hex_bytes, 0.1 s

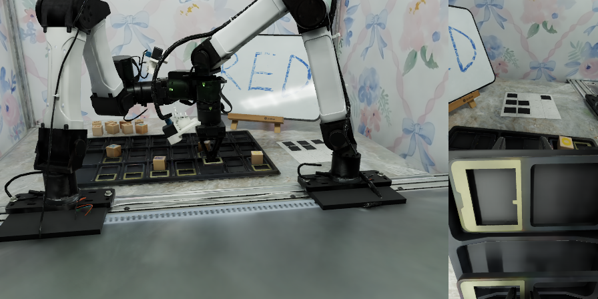R -36 331 917, 2 100 0, -15 0 99, 11. L -96 182 1042, 98 -6 20, 19 -8 -98, 27. Camera 373, 0 32 95, 100 0 0

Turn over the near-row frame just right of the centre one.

7F281377F8139568B8FFF800800800800800800B64
